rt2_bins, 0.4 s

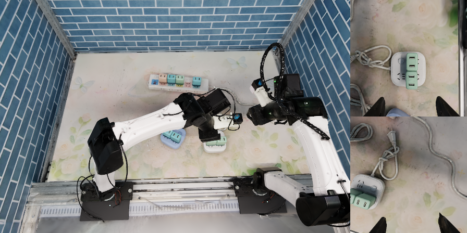R 237 -278 208, 43 12 -89, 35 -94 4, 60. L 181 -116 177, 8 -46 -88, -100 -2 -8, 59. Camera -131 50 901, 46 -3 -89, -3 -100 1

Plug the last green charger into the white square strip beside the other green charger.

0 128 128 128 128 128 128 92 128 128 128 128 128 128 92
